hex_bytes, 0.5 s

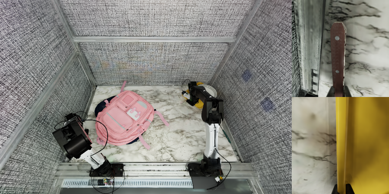R 420 869 643, 28 94 20, 73 -35 59, 8. L -462 868 319, -24 97 -7, 95 25 18, 10. Camera 886, 0 77 64, 100 0 0

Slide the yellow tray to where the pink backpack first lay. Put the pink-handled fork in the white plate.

7F57E577E800800800FFF7E47655CD80780F7FCFFF
